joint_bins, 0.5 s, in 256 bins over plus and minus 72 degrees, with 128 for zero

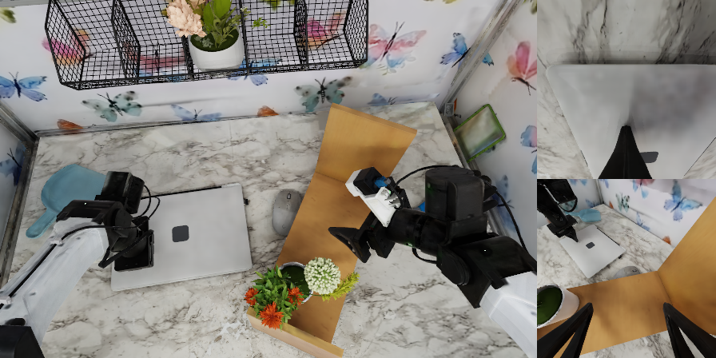R joints 6 81 58 -21 -32 -27, 372 -174 192, 56 60 -58, 73 -69 0, 93. L joints -9 119 85 -53 0 -102, 395 241 28, 7 0 -100, 100 4 7, 0. Camera 151 1 767, 47 -6 -88, -12 -99 0

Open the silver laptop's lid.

128 128 128 128 128 128 255 122 121 142 117 129 132 0
